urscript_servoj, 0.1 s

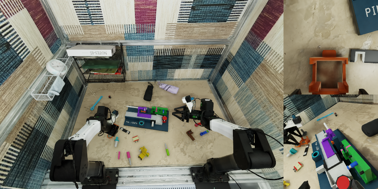R joints 2 83 35 16 -62 -5, 323 -144 155, 36 90 -26, 80 -44 -41, 52. L joints -3 78 40 -34 8 22, 265 268 43, 27 -15 -95, -44 -90 1, 67. Camera -109 69 863, 63 0 -78, -2 -100 -1
servoj([0.0339, 1.4554, 0.6152, 0.2786, -1.0804, -0.0805]) # right
rq_move(106) # right
servoj([-0.0575, 1.3660, 0.6937, -0.5946, 0.1416, 0.3921]) # left
rq_move(62) # left

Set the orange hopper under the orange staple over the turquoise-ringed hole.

rq_move(104) # right
servoj([-0.0598, 1.3929, 0.6705, -0.5181, 0.1377, 0.3906]) # left
